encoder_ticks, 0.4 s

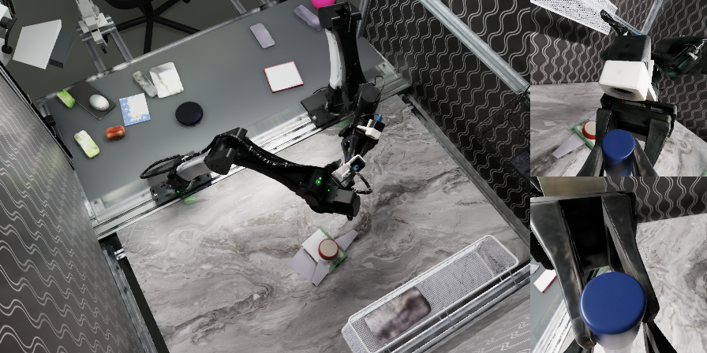R joints 40 128 113 -55 -64 -43, 279 121 183, -45 79 -41, 87 31 -38, 43. L joints -14 58 17 42 34 -24, 288 137 227, 68 -74 0, -68 -62 40, 23. Camera 729 -393 1390, -40 22 -89, 49 87 0
2504,3502,3335,1421,1319,1554,43,1890,2710,2238,2529,2438,1774,23

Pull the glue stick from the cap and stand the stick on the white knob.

2505,3479,3318,1441,1339,1572,0,1890,2710,2238,2529,2438,1774,13
